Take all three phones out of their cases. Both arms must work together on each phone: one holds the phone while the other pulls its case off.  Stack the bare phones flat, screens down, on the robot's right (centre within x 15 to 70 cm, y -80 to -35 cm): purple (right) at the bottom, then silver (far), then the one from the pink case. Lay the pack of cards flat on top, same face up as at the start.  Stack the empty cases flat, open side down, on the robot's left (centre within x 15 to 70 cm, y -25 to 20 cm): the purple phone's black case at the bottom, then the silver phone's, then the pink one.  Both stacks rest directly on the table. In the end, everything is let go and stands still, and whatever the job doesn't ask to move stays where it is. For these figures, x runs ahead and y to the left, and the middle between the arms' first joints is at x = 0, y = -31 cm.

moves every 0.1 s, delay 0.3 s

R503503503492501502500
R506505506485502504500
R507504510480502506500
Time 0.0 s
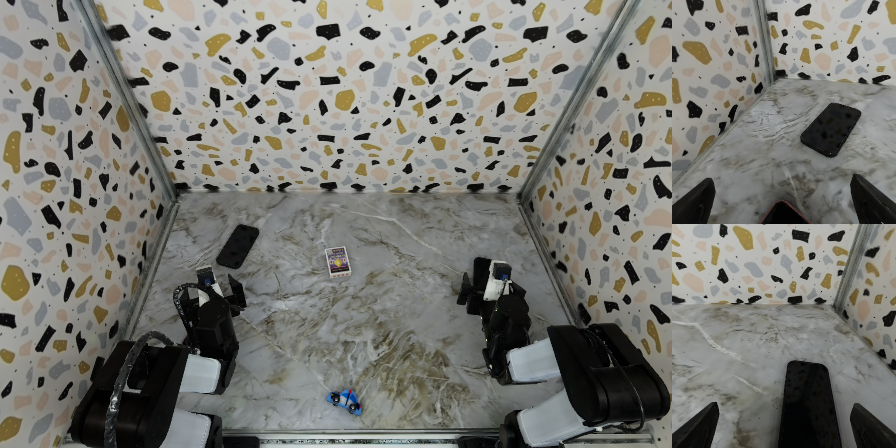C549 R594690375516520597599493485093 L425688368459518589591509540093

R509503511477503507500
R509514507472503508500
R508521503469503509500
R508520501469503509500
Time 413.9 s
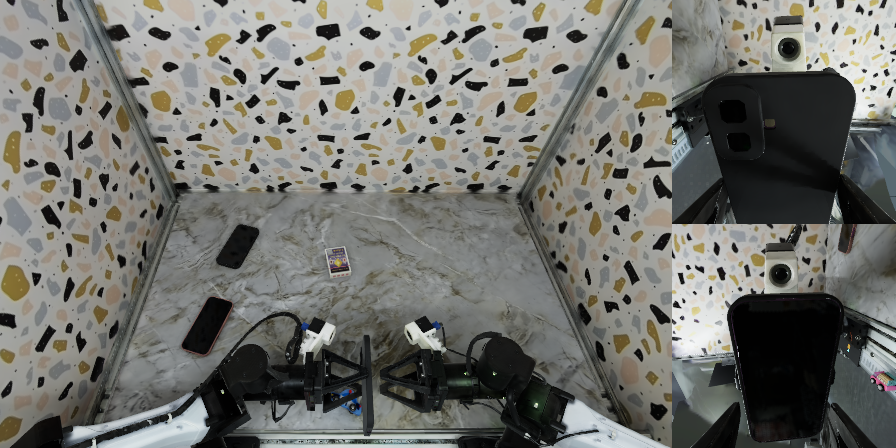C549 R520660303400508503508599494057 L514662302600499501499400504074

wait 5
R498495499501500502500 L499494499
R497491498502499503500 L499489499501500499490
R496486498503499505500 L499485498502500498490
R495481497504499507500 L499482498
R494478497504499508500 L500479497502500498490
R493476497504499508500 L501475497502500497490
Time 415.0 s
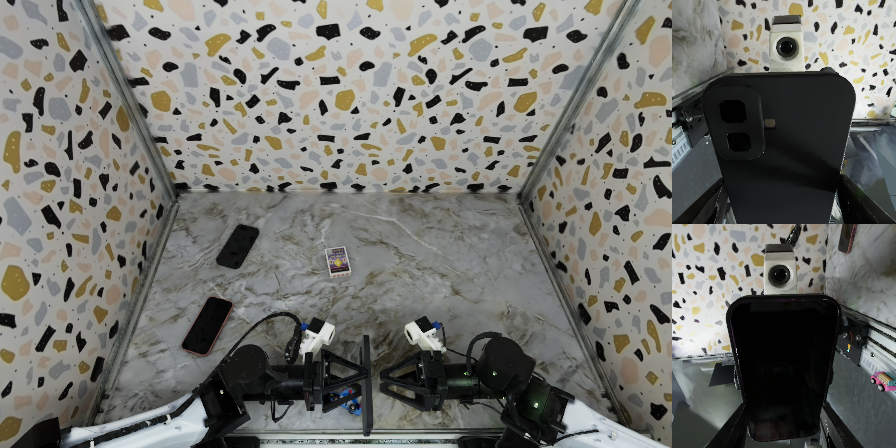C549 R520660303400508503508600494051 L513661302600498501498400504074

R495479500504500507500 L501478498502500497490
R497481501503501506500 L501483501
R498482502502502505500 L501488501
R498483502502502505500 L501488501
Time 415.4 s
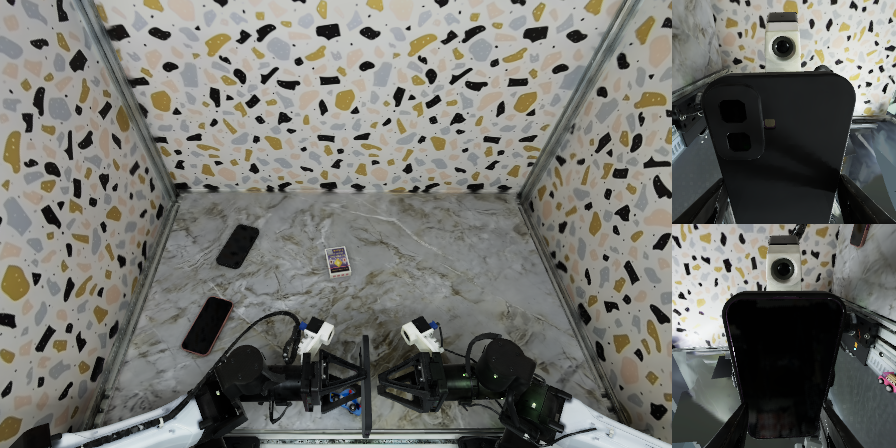C549 R519657301400504500504600497051 L513658301600496500496400503074

R499484502502502504500 L501487501
R499484502502502504500 L501487501
R499485502501501504500 L501488501
R499487502501501503500 L500493500
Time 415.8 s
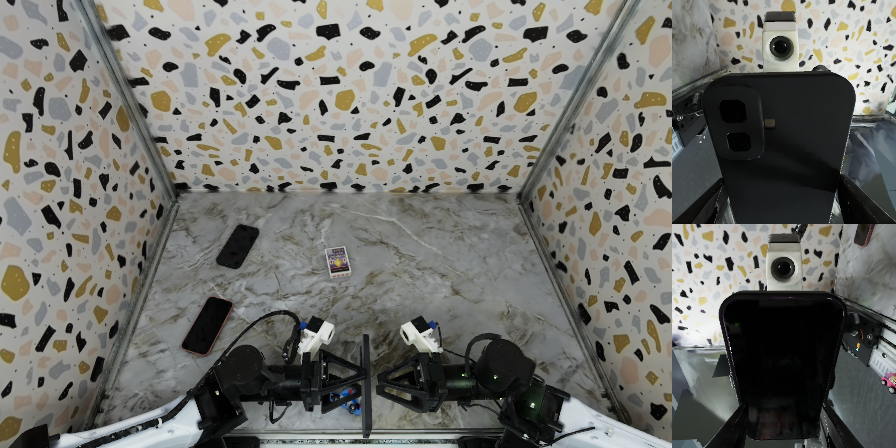C549 R518657301400503500503600498051 L513657301600496500496400503074

R499491501
R500496501
hold
hold
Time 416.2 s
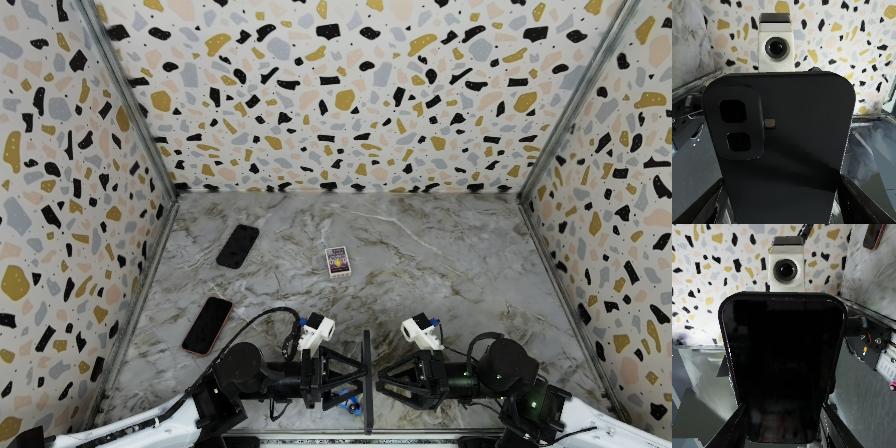C549 R518653301400500501500600499051 L513654301600495500495400502074

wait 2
R500502500
R500504500
R500504500
R500504499
R500504500
R500504500
R500504500
R500504500
R500504500
R500504500
R500504500
R500504499
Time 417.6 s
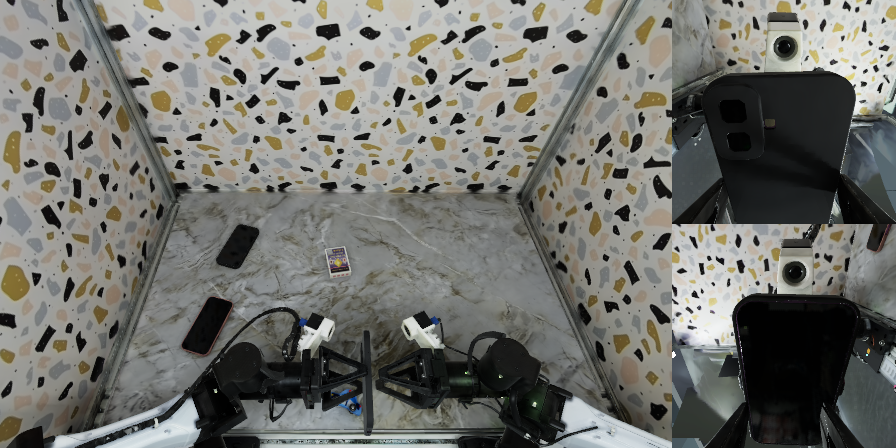C549 R518652301400499501499600500051 L513654301600495500495400502074

R500504499
R500504500
R500504500
R500504499
R500503499
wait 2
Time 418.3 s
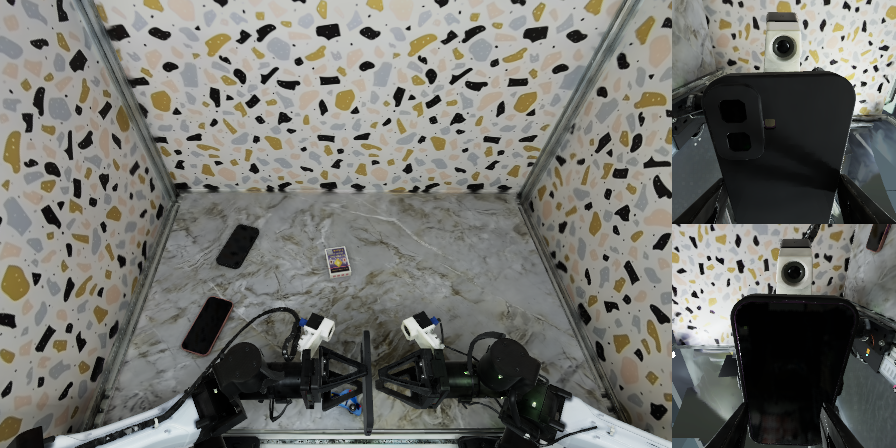C549 R518653301400499501499600500051 L513654301600495500495400502074

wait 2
R498499501
R496500502
R495499502
R494498502
R494496502
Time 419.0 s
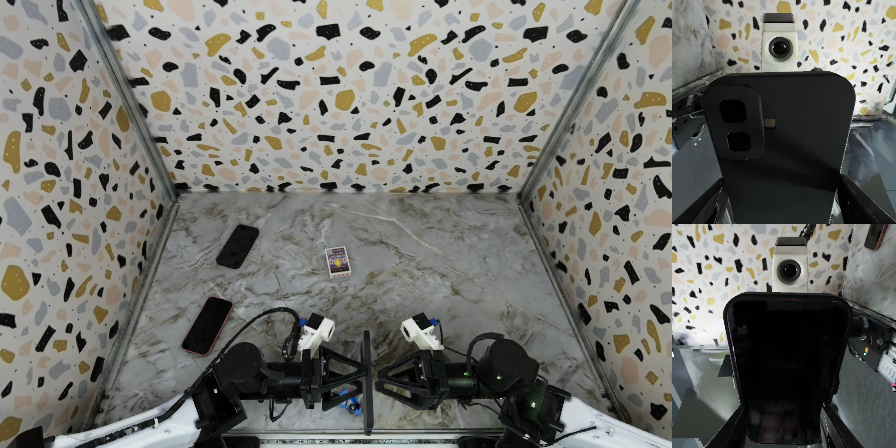C549 R518654301400500501500600499051 L513654301600495500495400502074

R494494503
R496493503
R498492502502500503500
R499491501502500503500
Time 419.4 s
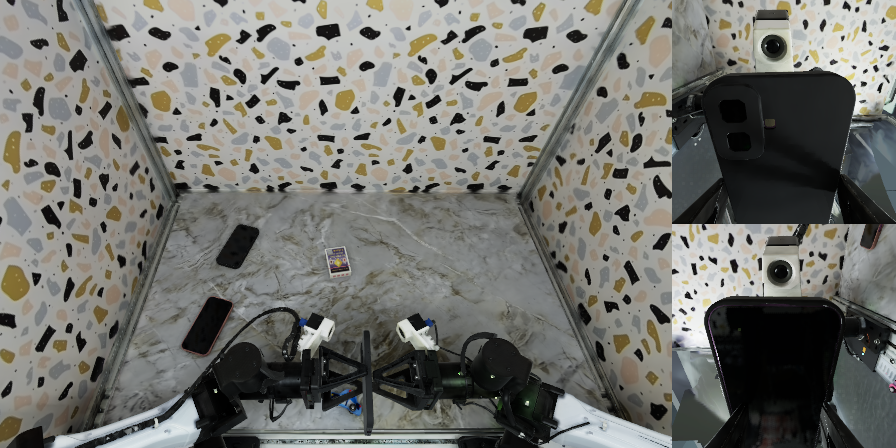C549 R516655301400502501502600498051 L513654301600495500495400502074

R500491500502500503500
R500493500
R500494500
R500495500
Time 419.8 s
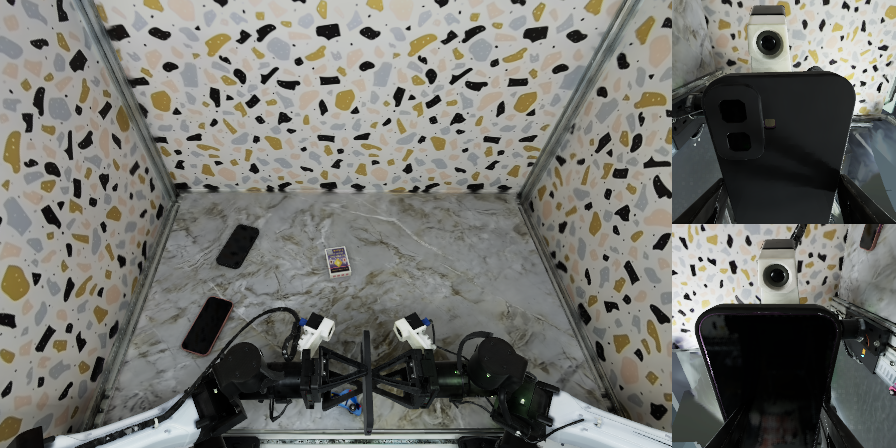C549 R515656302400502501502600498051 L513654301600495500495400502074

R500495500
R500496500
R500496500
R500496500
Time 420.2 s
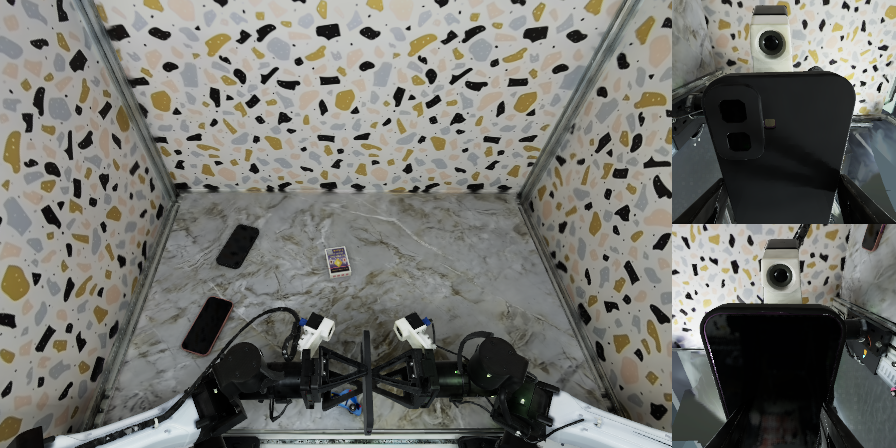C549 R515655302400501501501600499051 L513654301600495500495400502074

R500497500
R500497500
R500497500
R500497500
R500497500
R500497500
R500498500
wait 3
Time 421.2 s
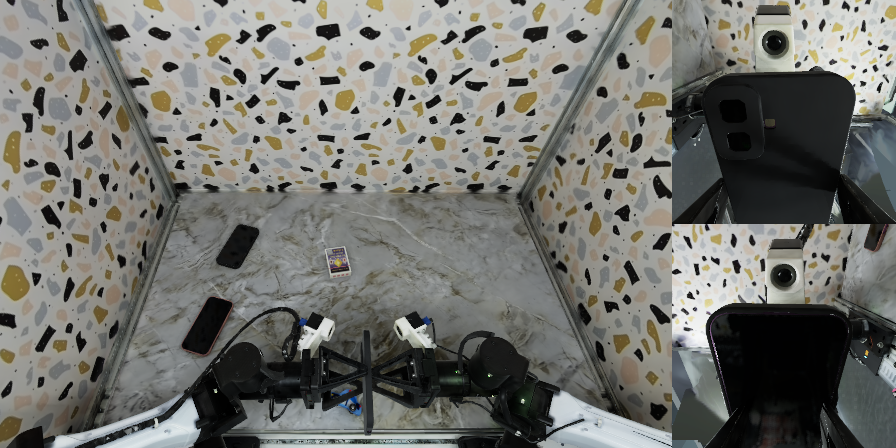C549 R515654302400500501500600499051 L513654301600495500495400502074

R499499500 L501500500
R498499500 L503500500
R497500500 L504500500
R496501501 L504500501
R496501500 L503497500
R497499500 L503497500
R497499499 L503498499
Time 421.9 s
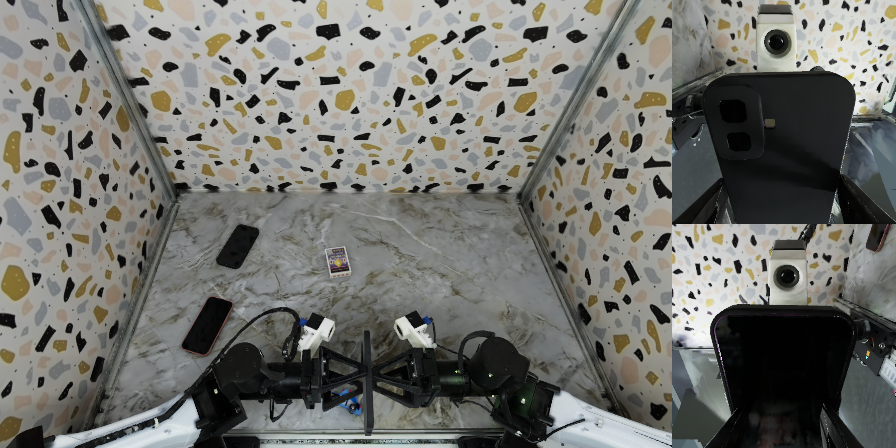C549 R515654302400500501500600499051 L513654301600495501495400502074

R497499499 L503498499
R497499499 L503498499
R497499498 L503498499
R497499498 L503498499
R497499498 L503498499
R497499498 L503497498
R497499498 L503498499
R497499498 L503498498
R497499498 L503498498
R497499498 L503498499
R497499498500499500506 L503498499
R497499498500499500506 L503497498
R497499498 L503498499
R497501498 L503497498
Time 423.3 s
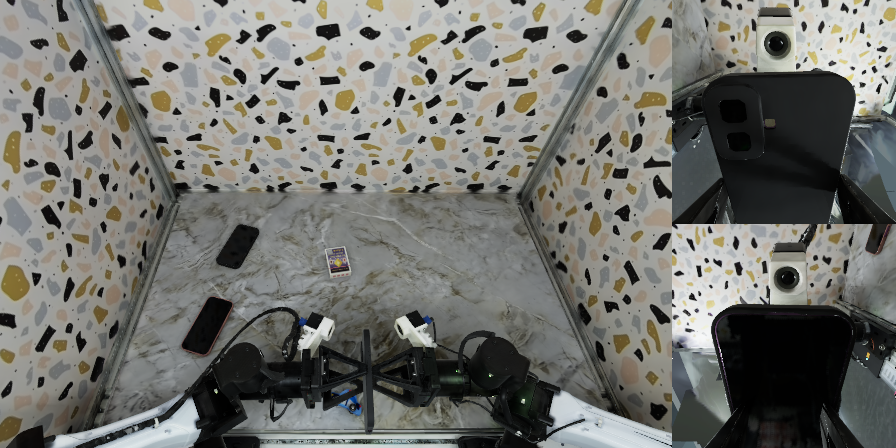C549 R515654303400500502500600499051 L513654301600495501495400501074

R497501498 L503497498
R497501498 L503497498
R497501498 L503497498
R497501498 L503497498
R497501498 L503497498
R497501498 L503497498
R497501498 L503497498
R497501498 L503497498
R497501498 L503497498
R497501498 L503497498
R497501498 L503497498
R497501498 L503497498
R497501498 L503497498
R497501498 L503497498
R497501498 L503497498
R497501498500499500505 L503497498
R497501498500499500505 L503497498
R496501498 L503497498
R496502498 L503497498
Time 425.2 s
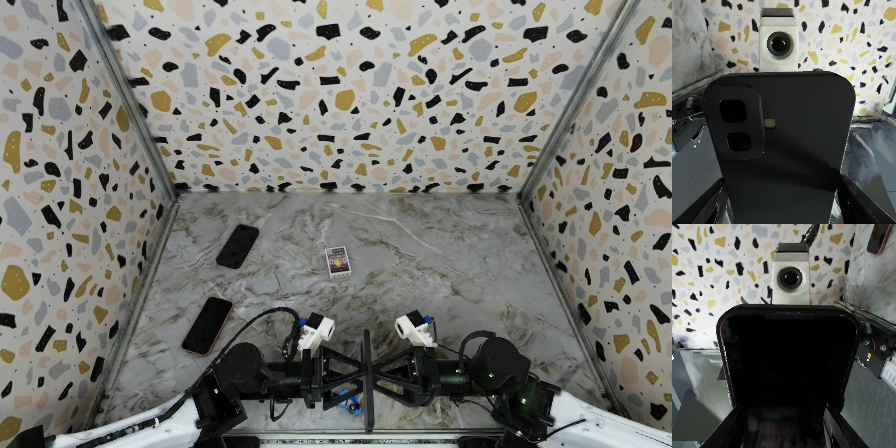C549 R515653303400499502499600500056 L513654301600495501495400501074

R496502498 L503497498
R496502498 L503497498
R496502498 L503497498
R496502498 L503497498
R496502498 L503497498
R496502498 L503497498
R497502498 L503497498
R496502498 L503497498
R496502498 L503497498
R496502498 L503497498
R496502498 L503497498
R497502498 L503497498
R496502498 L503497498
R496502498 L503497498
R497502498 L503497498
R496502498499499499505 L503497498
R496502498499499499505 L503497498
R496503498 L503497498
R496504498 L503497498
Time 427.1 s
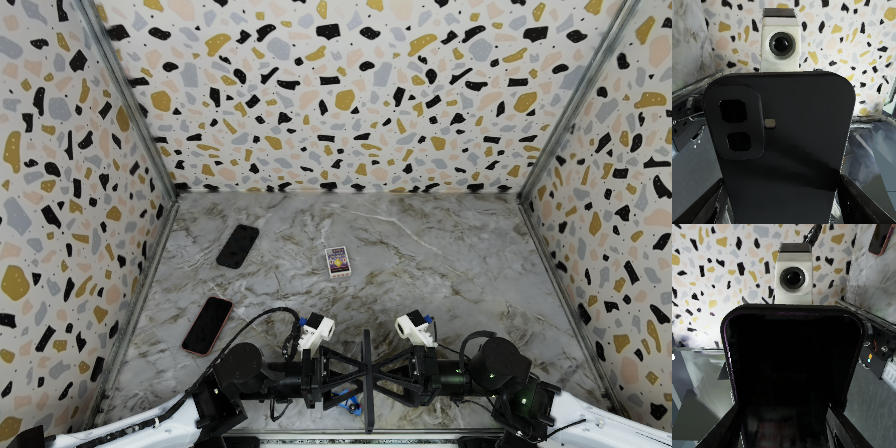C549 R515653303400499502499600500060 L513654301600495501495400501074

R496504498 L503497498
R496504498 L503497498
R496504498 L503497498
R496504498 L503497498
R496504498 L503497498
R496504498 L503497498
R496504498 L503497498
R496504498 L503497498
R496504498 L502497498
R496504498 L503497498
R496504498 L503497498
R496504498 L503497498
R496504498 L503497498
R496504498 L503497498
R496504498 L503497498
R496504498499499499490 L503497498
R496504498499499499490 L503497498
R496503498499499499494 L503497498
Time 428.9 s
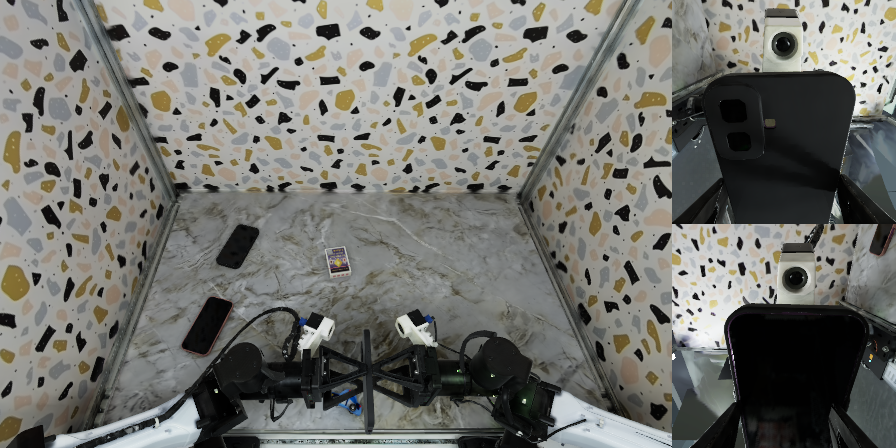C549 R515652303400498502498600500063 L513654301600495501495400501074

R496503498 L503499498
R497502498 L503499498
R497502498 L503499498
R496502498 L503499498
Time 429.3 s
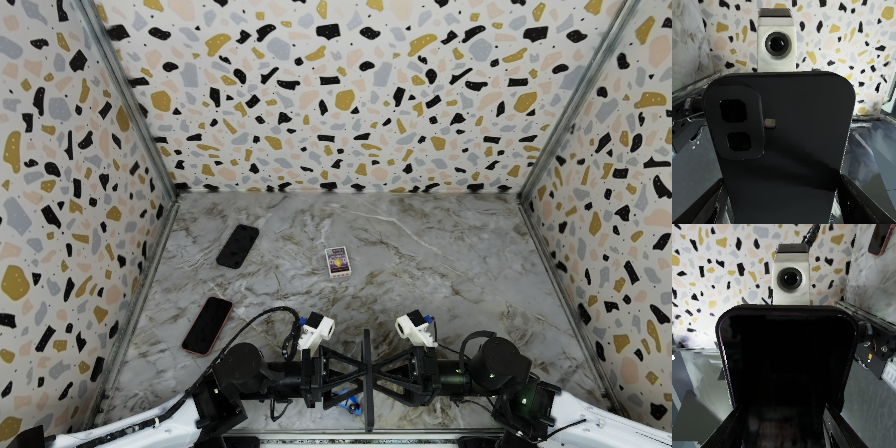C549 R515653303400499503499600500054 L513654301600494501494400501074

R496502498 L503499498
R497502498 L503499498
R497503498 L503499498
R496502498 L503499498
R496502498 L503499498
R497502498 L503499498
R496502498 L503499498
R496503498 L503499498
R497502498 L503499498
R497502498 L503499498
R496503498 L503499498
R496502498 L503499498
R497503498499498497500 L503499498
R497503498499498496500 L503499498
R496503498499498494500 L503499498
R497503498500498494500 L503499498
R497504498499499495500 L503500498
R497506497499499496500 L503502498
R497507498499499496500 L503503498
R497507498499498496500 L503503498
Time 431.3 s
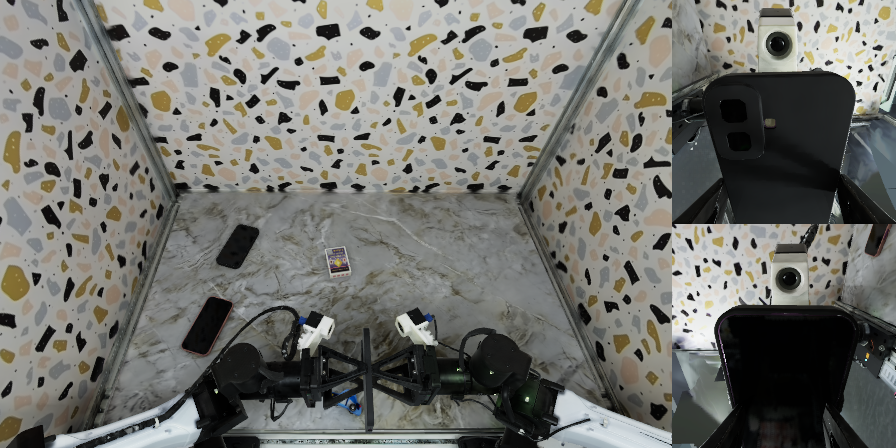C549 R515652303400502502502600500054 L513653301600493502493400500074

R497507498499498497500 L503503498
R497508498498498497500 L503504498
R497508498498499497500 L503504498499501502490
R497508498498499497500 L503504498
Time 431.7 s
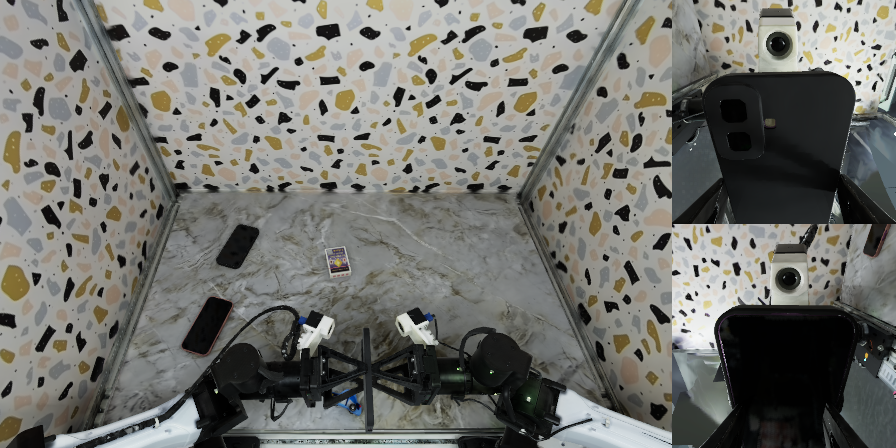C549 R515652303400502503502600501054 L513653301600492501492400499074

R497508498498498497500 L503504498499501502490
R497508498498498497500 L503504498499501502490
R497508498498498497500 L503504498499501502490
R497508498498499497500 L503504498499501502490
R497508498498499497500 L503504498499501502490
R496508498498498497500 L504504498499501502490
R495508498498498497500 L506504499
R495508498498498497500 L505504499499501502490
R495508498498498497500 L505504498499501502490
R495508498498498497500 L505504499499501502490
R495508498498498497500 L505504499499501502490
R495508498498498497500 L505504499499501502490
R495508498498498497500 L505504498499501502490
R495508498498498497500 L505504499499501502490
R495508498498498497500 L505504499499501502490
R495508498498498497500 L505504498499501502490
R495508498498498497500 L505504498499501502490
R495508498498498497500 L505504499499501502490
R495508498498498497500 L505504499499501502490
R495508498498498497500 L505504499499501502490
R495508498498498497506 L505504498499501502490
R495508498498498497506 L505504498499501502490
R495508498498498497500 L505504499499501502490
R495509498498498496500 L505503499
R495509498498498496500 L505503498
R495509498498498496500 L505503498
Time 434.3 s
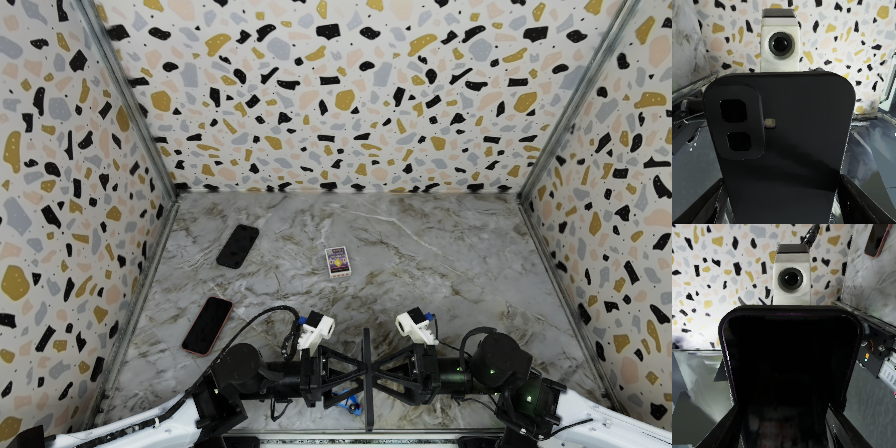C549 R515651303400502503502600501059 L513653301600492501492400499074

R495509498498498497500 L505503498
R495509498498498497500 L505503499
R495509498498498497500 L505503498499501502490
R495510498498498497500 L505503498
R495509498498498497500 L505504499498501502490
R495509498498498497500 L505503499498501502490
R495509498498498497500 L505503498499501502490
R495509498498498497500 L505503498
R495510498498498497500 L505504499498501502490
R495510498498498497500 L505503498499501502490
R495510498498498497500 L505503498499501502490
R495510498498498497500 L505503498498501502490
R495510498498498497500 L505503499498501502490
R495509498498498497505 L505503498499501502490
R495509498498498497505 L505503498499501502490
R495510498498498497500 L505503499
R495509498498498497500 L505503498498501502490
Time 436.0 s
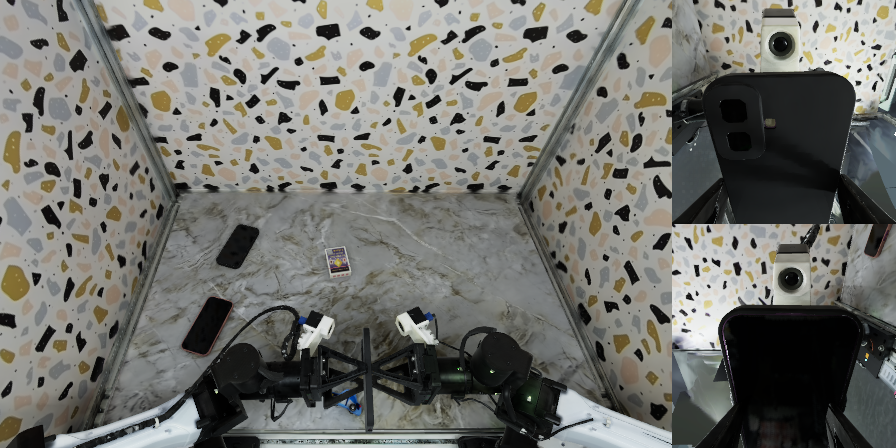C549 R515651303400502503502600501059 L513653301600492502492400499074

R495509498498498497500 L505504498498501502490
R495509498498498497500 L505504498498501502490
R495509498498498497500 L505504498498501502490
R495509498498498497500 L505504498498501502490
R495509498498498497500 L505504498498501502490
R495509498498498497500 L505504498498501503490
R495509498498498497500 L505504498498502502490
R495509498498498497500 L505504498498501502490
R495509498498498497500 L505504498498502502490
R495509498498498497500 L505504498498501502490
R495509498498498497500 L505504498498502502490
R495509498498498497500 L505504499498501502490
R495509498498498497500 L505504498498502502490
R495509498498498497500 L505504498498502502490
R495509498498498497500 L505504498498502502490
R495509498498498497506 L505504499498501502490
R495509498498498497506 L505504499498501502490
R495509498498498497500 L505504499498501503490
R500500500500500500500 L506505498498502503490
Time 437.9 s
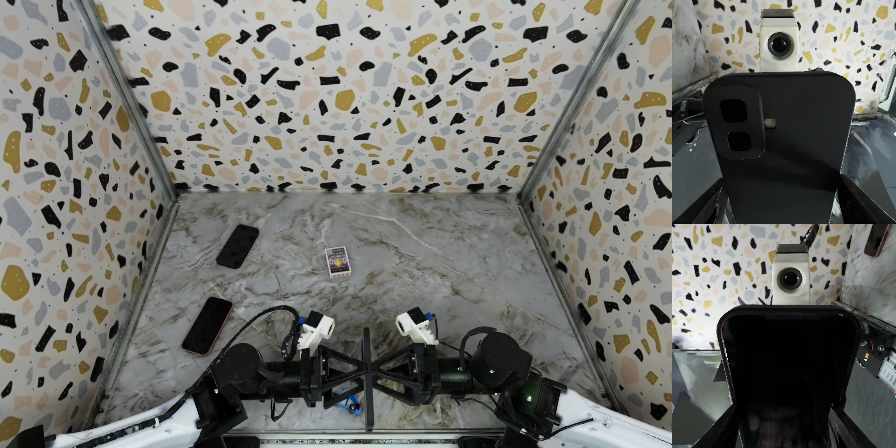C549 R515651303400502503502600501063 L513652301600492502492400499074

R500500500 L506507499498501504490
L505505499498501503490
L505505499498501503490
R499502501 L504505499498501503490
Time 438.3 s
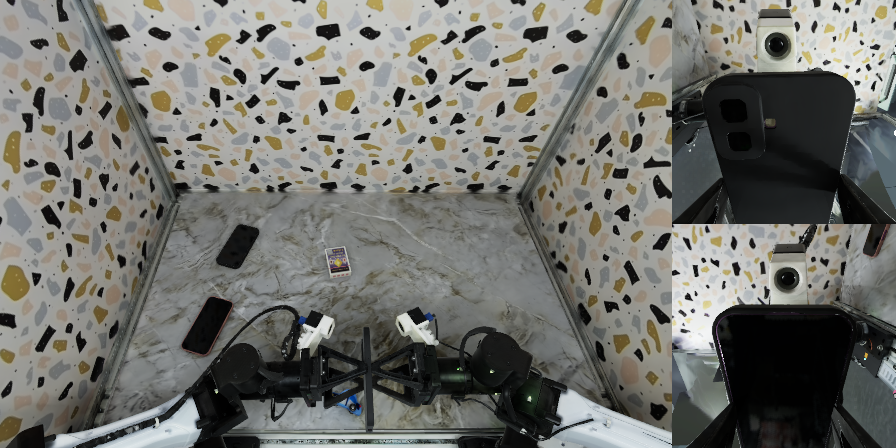C549 R515651303400503503503600501066 L513652301600492502492400499074

R498502501 L504505499498501503490
R498502501500500500505 L504506499498501503490
R498502501500500500505 L504506499498501503490
L504505499498501503490
L503505499498501503490
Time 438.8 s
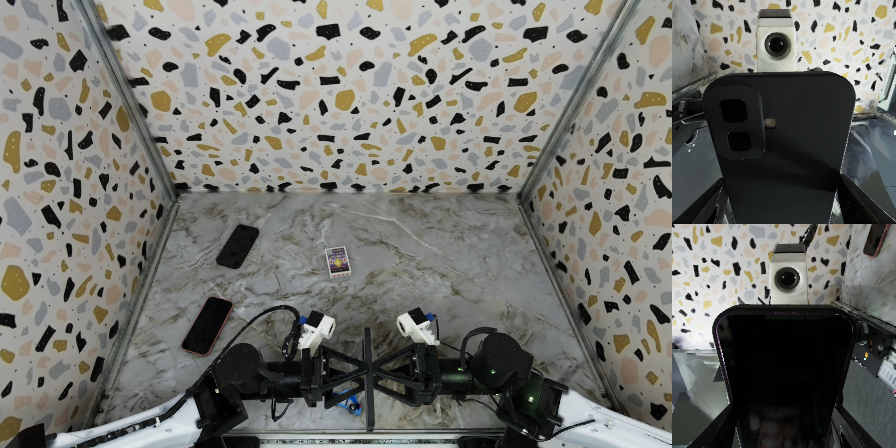C549 R515651302400502503502600501068 L514652301600492501492400499074

L503504499498501503490
L503504499498501503490
L503504499498501502490
L503504499498501502490
L503504499498501502490
L503504499498501502490
L503504499498501502490
L503504499498501502490
L503504499498501502490
L503504499498501502490
L503504499498501502490
L503504499498501502490
L503504499498501502490
L503504499498501502490
L503504499498501502490
R501500500500500500511 L501504499498501502490
R503500500500500500511 L499504499
R505501500500500500506 L499503499
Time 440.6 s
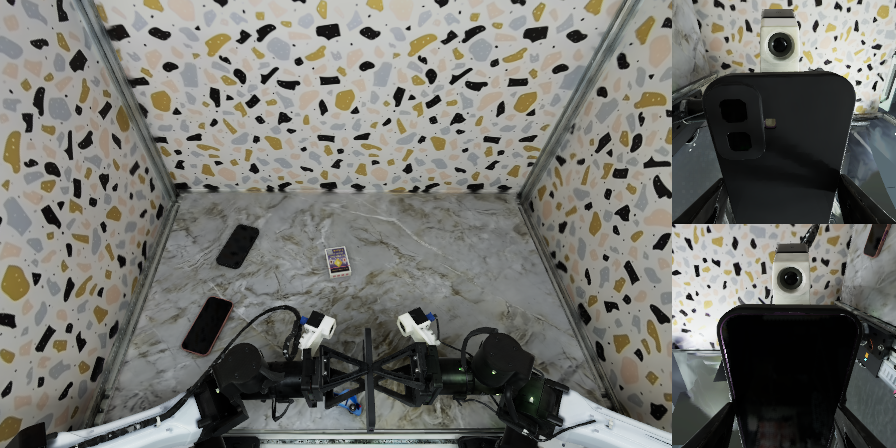C549 R515651302400502503502600501071 L514652301600492501492400499074

R506504500 L499502500
R505504500 L500504500
R504507501 L500504500
R501511500498499496500 L499504500
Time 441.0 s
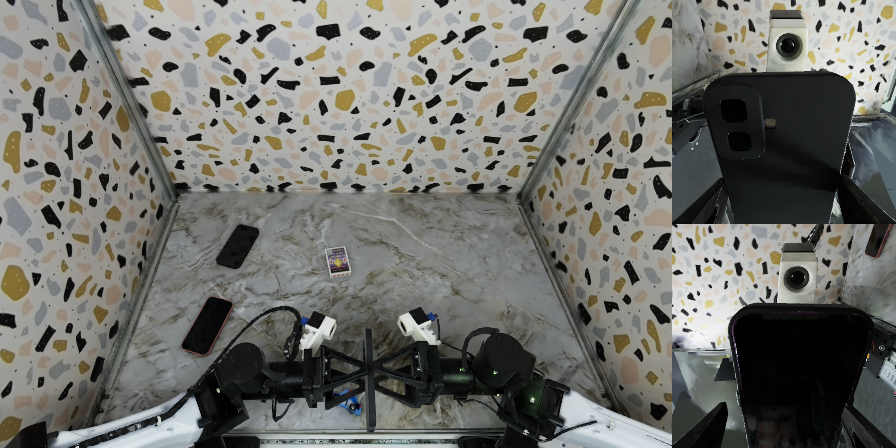C549 R516650302400501503501600501081 L514653301600494501494400500074

R501511500498499496500 L499503500
R501511500498499496500 L499503500
R501511499498499496500 L499502500
R501510499498499497500 L499501500
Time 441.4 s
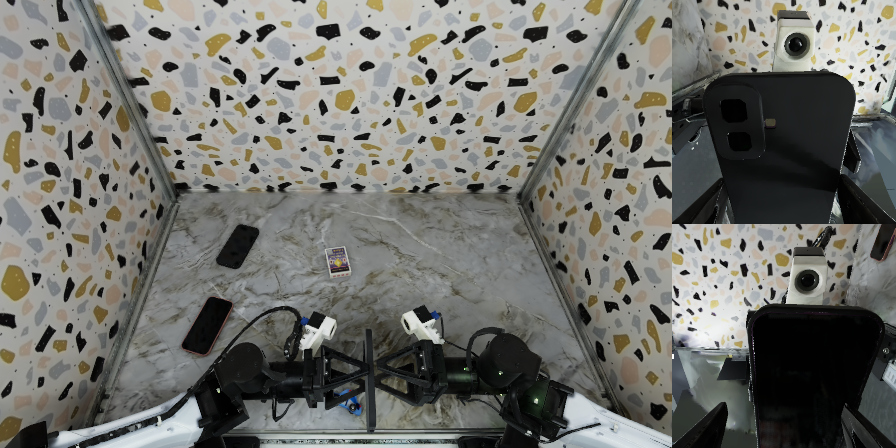C549 R517649303400500504500600503081 L514654301600494501494400500074

R500508499498499497500
R500506500
R500505500
R500503500
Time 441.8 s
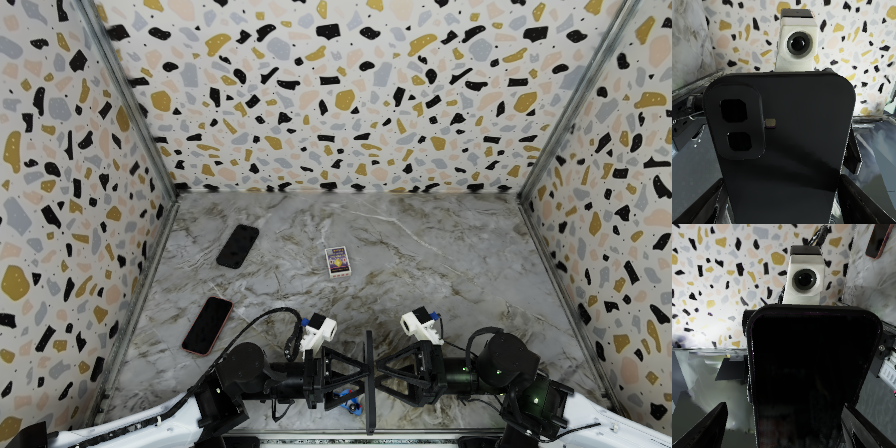C549 R517650302400502503502600501081 L514654301600495501495400502074

R500502500
hold
hold
R499503501500501499475
